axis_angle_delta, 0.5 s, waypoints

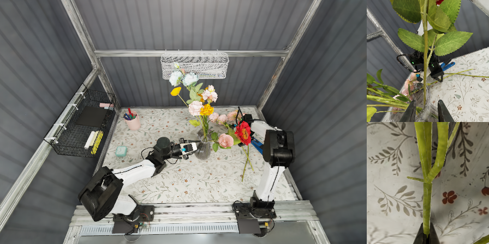R 386 -329 19, 7 2 -100, 37 -93 1, 2. L 254 -26 253, 27 -96 -1, -83 -23 -50, 23. Camera -123 56 894, 63 -1 -78, -2 -100 0

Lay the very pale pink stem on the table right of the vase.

right position: 0.2 0.0 0.1; rotation: -0.07 -1.00 -0.01 0.2; gripper: 0.0
left position: 0.0 0.0 0.0; gripper: 2.4
